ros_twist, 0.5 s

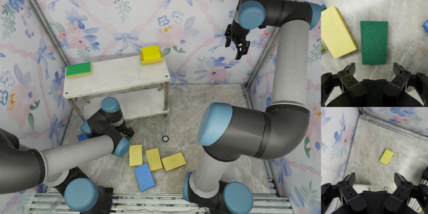R 560 -318 451, 1 0 -100, -95 -32 0, 85. L 334 216 66, -1 0 -100, 29 96 0, 85. Camera -147 -28 1034, 57 3 -82, 3 -100 -2

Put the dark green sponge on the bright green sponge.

right_twist: {linear: {x: 0.000, y: 0.000, z: 0.000}, angular: {x: 0.00, y: 0.00, z: 0.00}}
right_gripper: {position: 0.085}
left_twist: {linear: {x: -0.012, y: 0.003, z: -0.041}, angular: {x: 0.00, y: 0.00, z: 0.00}}
left_gripper: {position: 0.085}
